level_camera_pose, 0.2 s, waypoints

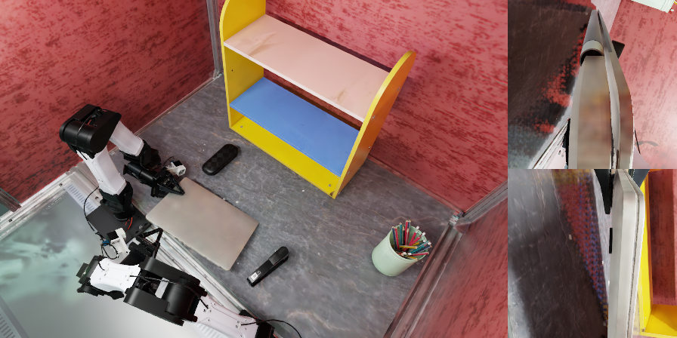R -286 908 347, 40 35 85, 31 -92 24, 63. L -247 941 517, 87 20 -45, 30 -94 16, 15. Camera 1007, 0 84 55, 100 0 0
R428727337540535585531408524063 L438735379587520455530406516015

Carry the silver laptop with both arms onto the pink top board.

R429725338540529587527406519064 L439734379588517456528406519000
